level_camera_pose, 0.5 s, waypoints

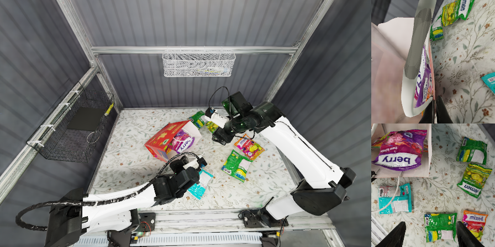R 145 508 354, -31 89 34, 61 -9 79, 63. L -8 621 288, 15 42 90, 49 75 -43, 2. Camera 797, 0 78 63, 100 0 0
R536627339469589534561491579063 L498655322515542590549575457002

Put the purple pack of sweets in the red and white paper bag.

R537631335449585512527503596064 L488643331527555579561553441000
